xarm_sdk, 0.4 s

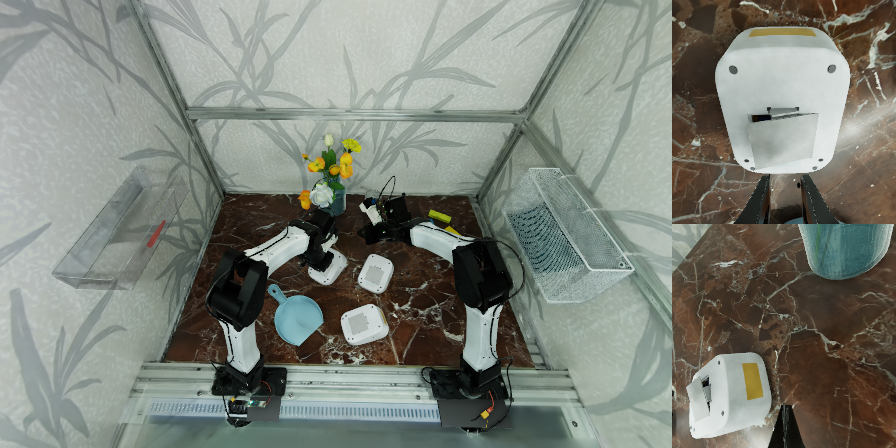R 454 -18 108, 37 67 -65, 60 -70 -38, 0. L 339 121 79, 17 -12 -98, -53 -85 2, 22. Camera -131 60 892, 62 1 -78, 1 -100 0
right.set_servo_cartesian([453.9, -18.2, 107.6, -149.5, -41.2, 19.4])
right.set_gripper_position(0)
left.set_servo_cartesian([339.0, 121.0, 79.0, 179.1, -11.9, -31.9])
left.set_gripper_position(195)

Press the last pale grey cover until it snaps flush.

right.set_servo_cartesian([454.0, -18.2, 107.8, -149.5, -41.2, 19.4])
left.set_servo_cartesian([351.2, 114.2, 48.0, 179.3, -12.0, -32.1])
left.set_gripper_position(193)
